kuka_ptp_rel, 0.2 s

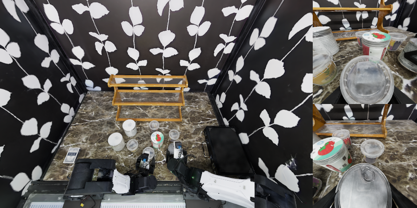R joints 65 54 4 7 44 37, 200 -169 56, 86 14 -49, 13 -99 -6, 74. L joints -87 116 35 41 -68 -38, 177 -20 34, 94 -21 -26, -22 -97 -1, 58. Camera -54 -59 797, 64 -1 -77, 0 -100 1

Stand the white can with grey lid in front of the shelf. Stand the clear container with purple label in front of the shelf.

R: PTP_REL {A1 -0.12, A2 1.15, A3 -0.69, A4 1.95, A5 -0.10, A6 -0.10}
R: GRIP(60.4)
L: PTP_REL {A1 0.02, A2 0.94, A3 0.01, A4 0.99, A5 -0.03, A6 0.05}
L: GRIP(42.7)
